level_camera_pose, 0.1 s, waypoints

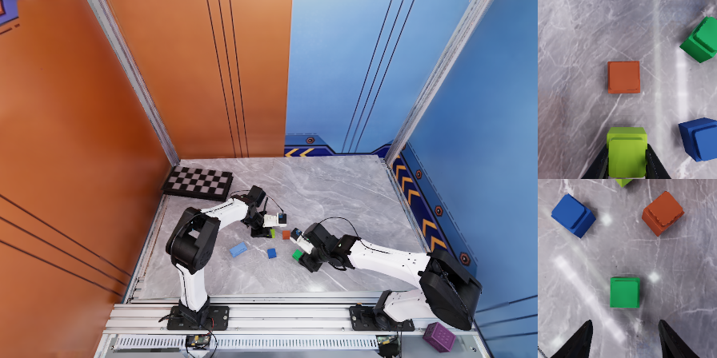R 131 850 320, -34 90 26, 63 1 78, 61. L -7 863 423, 47 88 -3, -1 -3 -100, 31. Camera 900, -1 77 64, 100 1 0
R533712330466590526563501578061 L498716356547588497499497400031

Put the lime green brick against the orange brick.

R532712331465589528562500578062 L499717357546589497499497400019
